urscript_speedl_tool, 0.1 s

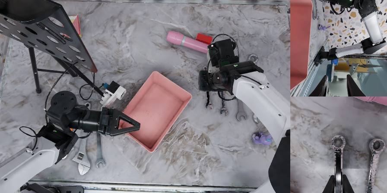R 217 726 243, -1 97 24, 100 1 -1, 12. L -33 578 70, 99 7 -12, 7 -100 0, 33. Camera 755, -1 97 26, 100 1 0

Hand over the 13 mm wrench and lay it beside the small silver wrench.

speedl(in_tool([0.000, -0.002, -0.005, 0.01, 0.06, 0.00]), a=5) # right
rq_move(255) # right
speedl(in_tool([0.000, 0.000, 0.000, 0.00, 0.00, 0.00]), a=5) # left
rq_move(163) # left
